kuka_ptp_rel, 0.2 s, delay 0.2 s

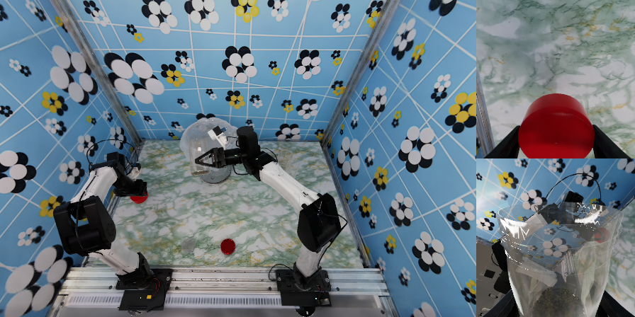R joints 33 101 89 -2 -63 43, 316 78 344, -12 99 -11, 57 -2 -82, 67. L joints 19 96 73 -58 4 18, 321 402 101, 17 -1 -99, 1 -100 1, 69. Camera -112 -57 887, 63 0 -78, 1 -100 0

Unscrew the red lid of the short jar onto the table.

R: PTP_REL {A1 -1.84, A2 8.20, A3 15.00, A4 -6.35, A5 0.24, A6 16.47}
R: GRIP(47.5)
L: PTP_REL {A1 0.15, A2 1.74, A3 -2.92, A4 4.72, A5 0.02, A6 0.02}
L: GRIP(49.6)
